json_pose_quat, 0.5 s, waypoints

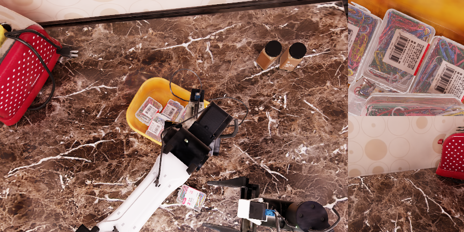R 201 -54 221, 24 97 -1, 97 -24 -2, 76. L 371 -38 93, 32 -7 -95, -24 -97 -1, 87. Camera 232 16 951, 22 -2 -98, -11 -99 -1
{"right": {"position": [0.201, -0.054, 0.221], "rotation": [0.436, -0.565, -0.433, -0.550], "gripper": 0.076}, "left": {"position": [0.371, -0.038, 0.093], "rotation": [0.016, 0.979, -0.118, 0.165], "gripper": 0.087}}

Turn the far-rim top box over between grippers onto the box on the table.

{"right": {"position": [0.200, -0.054, 0.221], "gripper": 0.077}, "left": {"position": [0.372, -0.040, 0.076], "rotation": [0.020, 0.979, -0.122, 0.159], "gripper": 0.088}}
